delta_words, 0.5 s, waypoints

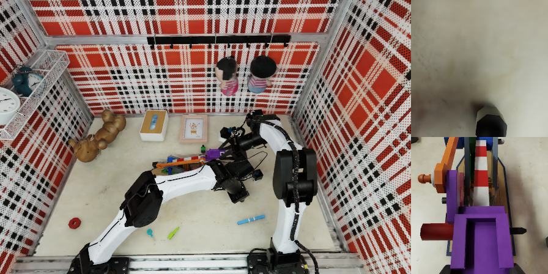R 62 709 505, -82 56 -5, -7 0 100, 40. L 138 825 392, 40 91 15, 35 0 -94, 42. Camera 879, 0 77 64, 100 1 0

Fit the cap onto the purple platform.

R close 40 L right 7 down 32 near 7 tipnear 1 cw 6 tipleft 2 open 1
